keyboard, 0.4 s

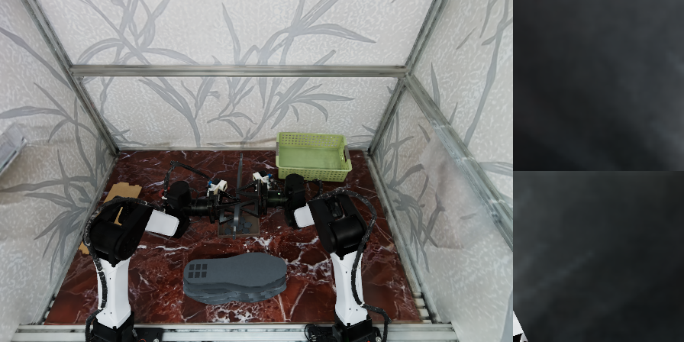R -53 750 510, -100 0 1, 0 100 -1, 83. L -63 752 479, 100 1 1, 1 -100 5, 65. Camera 888, 0 76 64, 100 0 0

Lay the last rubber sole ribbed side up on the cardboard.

R> d36 r6 s9 L> a40 f3 s4 i2 q4 j4 x41
